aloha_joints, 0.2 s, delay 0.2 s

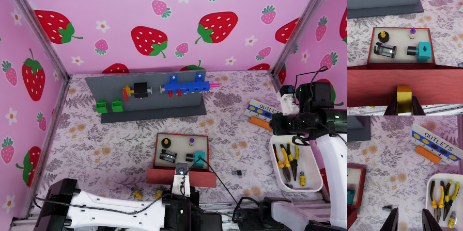R joints -6 65 78 -74 -3 -6, 256 -326 264, 50 0 -87, 0 -100 0, 32. L joints -96 92 74 -69 -48 -88, 94 2 187, 73 -11 -67, -12 -99 3, 16. Camera -90 42 874, 55 -4 -84, -5 -100 1
[-1.681, 1.598, 1.300, -1.205, -0.843, -1.537, 0.17, -0.106, 1.142, 1.364, -1.299, -0.048, -0.111, 0.34]

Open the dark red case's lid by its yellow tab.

[-1.680, 1.622, 1.300, -1.210, -0.761, -1.543, 0.13, -0.106, 1.142, 1.364, -1.299, -0.048, -0.111, 0.35]
